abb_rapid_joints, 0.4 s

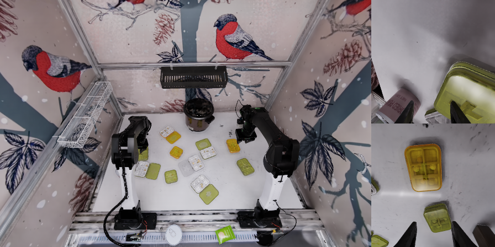R joints 4 115 104 -81 1 0, 379 -283 124, -2 -1 -100, 6 -100 1, 42. L joints 0 129 103 -81 -20 -21, 367 364 46, -27 37 -89, 26 -86 -43, 42. Camera -118 50 887, 65 0 -76, -1 -100 -1
T_ROB_R: MoveAbsJ [3.6,114.9,104.2,-80.9,0.9,0.0], vmax, fine, tool0;
T_ROB_R: g_MoveTo 41.9;
T_ROB_L: MoveAbsJ [0.4,128.9,102.6,-80.6,-20.1,-21.3], vmax, fine, tool0;
T_ROB_L: g_MoveTo 41.9;

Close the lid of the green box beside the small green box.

T_ROB_R: g_MoveTo 41.5;
T_ROB_L: MoveAbsJ [-1.6,122.9,100.6,-81.3,-15.9,-20.7], vmax, fine, tool0;
T_ROB_L: g_MoveTo 19.6;
